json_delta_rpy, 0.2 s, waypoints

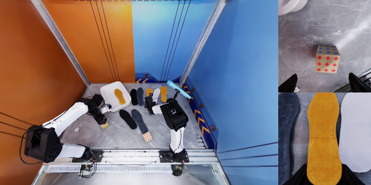R 454 -169 15, 73 -6 -68, -9 -100 -2, 57. L 241 247 105, 2 -1 -100, -69 -72 -1, 91. Camera -61 -64 788, 65 0 -76, 0 -100 -1

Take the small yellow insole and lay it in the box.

{"right": {"position": {"x": -3.0, "y": 1.1, "z": 16.9}, "rotation": {"roll": -1.8, "pitch": -13.4, "yaw": 0.3}, "grip": 0.51}, "left": {"position": {"x": 15.8, "y": -10.4, "z": 13.2}, "rotation": {"roll": -2.0, "pitch": -0.8, "yaw": 14.0}}}
